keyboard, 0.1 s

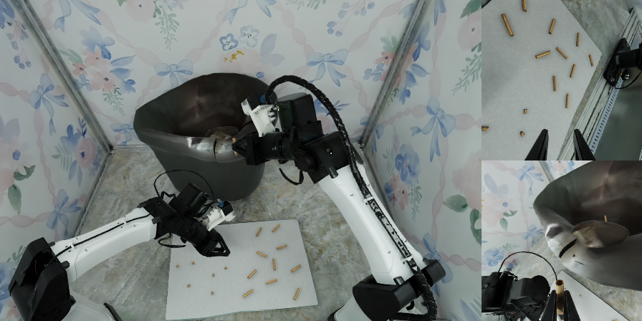R -26 458 448, -75 46 47, 65 41 64, 6. L -81 736 312, 63 77 -13, 51 -54 -67, 25. Camera 876, -3 75 66, 100 4 0

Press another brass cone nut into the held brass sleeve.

R> a2 r5 w9 i2 e1 l1 x6 L> d2 f5 i1 e1 j2 x1
